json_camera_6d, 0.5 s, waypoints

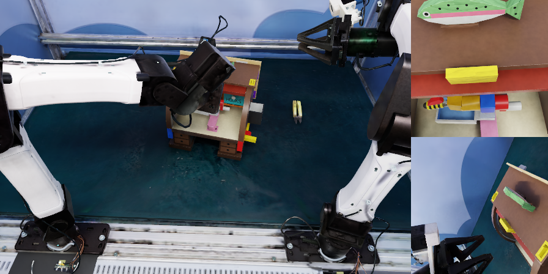R 219 -210 678, -91 -12 39, 34 29 90, 32. L -2 -109 728, 20 -21 96, 96 24 -15, 54. Camera 686, 0 -68 -74
{"right": {"position": [0.219, -0.210, 0.678], "rotation": [0.223, -0.949, 0.222, 0.339, 0.290, 0.895], "gripper": 0.032}, "left": {"position": [-0.002, -0.109, 0.728], "rotation": [0.202, -0.946, -0.254, 0.959, 0.244, -0.146], "gripper": 0.054}}

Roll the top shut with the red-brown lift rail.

{"right": {"position": [0.219, -0.210, 0.678], "rotation": [0.224, -0.949, 0.222, 0.339, 0.289, 0.895], "gripper": 0.033}, "left": {"position": [0.013, -0.141, 0.777], "rotation": [0.131, -0.956, -0.263, 0.969, 0.180, -0.168], "gripper": 0.054}}
